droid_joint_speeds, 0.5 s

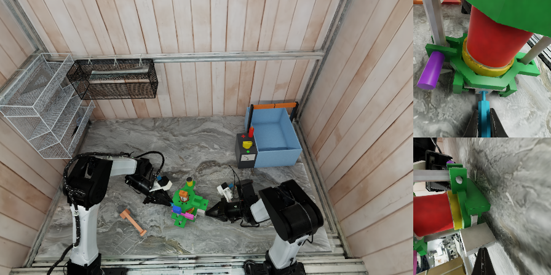R joints 18 98 20 28 -57 44, 212 -86 29, 6 90 -42, -3 -42 -91, 0. L joints -15 129 74 -56 60 96, 267 77 17, -41 -78 -47, -91 32 26, 12. Camera -115 -96 903, 63 1 -78, -2 -100 -3

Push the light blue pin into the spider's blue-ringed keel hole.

[0.00, 0.00, 0.00, 0.00, 0.00, 0.00, 1.00, -0.04, -0.02, -0.03, 0.08, 0.01, -0.08, 1.00]
